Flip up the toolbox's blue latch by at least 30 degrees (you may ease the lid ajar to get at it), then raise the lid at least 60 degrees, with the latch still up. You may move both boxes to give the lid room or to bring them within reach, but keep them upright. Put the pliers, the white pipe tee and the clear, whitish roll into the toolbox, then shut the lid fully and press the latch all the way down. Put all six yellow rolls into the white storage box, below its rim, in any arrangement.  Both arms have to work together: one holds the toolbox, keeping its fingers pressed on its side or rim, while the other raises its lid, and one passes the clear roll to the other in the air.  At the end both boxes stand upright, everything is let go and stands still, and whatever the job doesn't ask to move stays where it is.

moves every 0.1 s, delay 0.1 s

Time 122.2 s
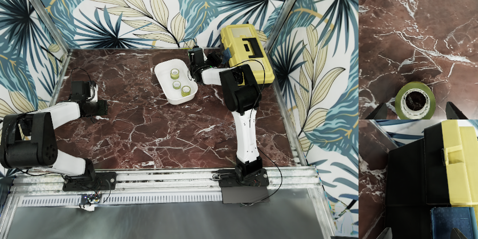C562 R551684433562531572542409503059 L410702373497585553600500506063

R510514499 L500511503
R513511499 L500511502
R515510500 L500512501
R516511499 L500513500
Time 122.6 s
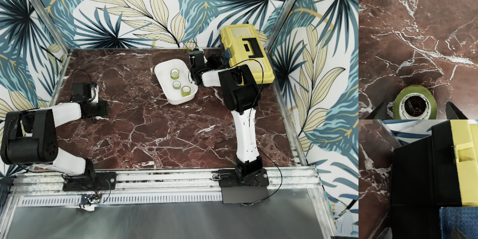C562 R551686433561530573541409503059 L410704374497584554600500506063

R514509499 L500511501
R511508499 L500509501
R509507499 L500506501
R508506498 L500506500
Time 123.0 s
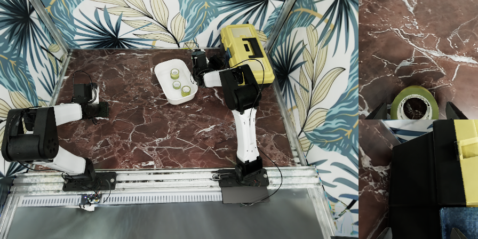C562 R553688433562531573541409503059 L410706374497584554600500506063

R507506498 L500506500
R507506498 L500506499
R507505498 L500505499
R505503499 L500502500
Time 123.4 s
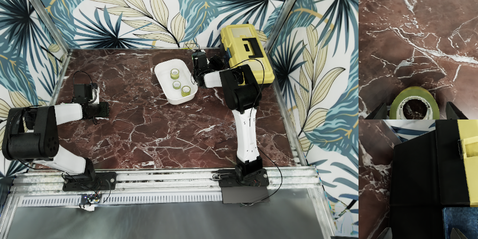C562 R554689433561531573541409504059 L410707374497585553600500506063

R505501499
R505500499
R505500499
R505499499
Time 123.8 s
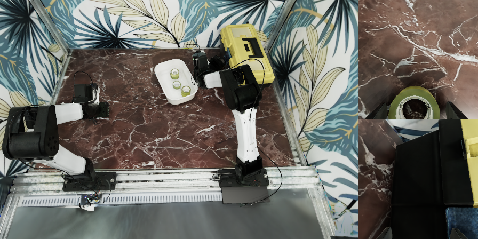C562 R554689433560531573541409505059 L410707374497585553600500506063

R504499499
R504499499
R504499499
R504500499
R503499499
R502499499
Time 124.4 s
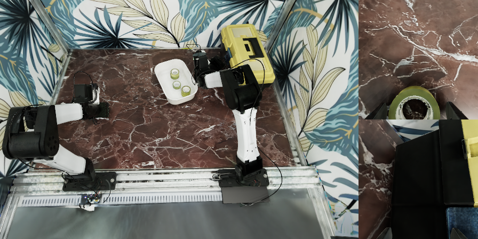C562 R555689433561532573541409505059 L410707374497585553600500505063

hold
hold
hold
R493496497 L500500500500500499471
R487494496 L500500500500500499471
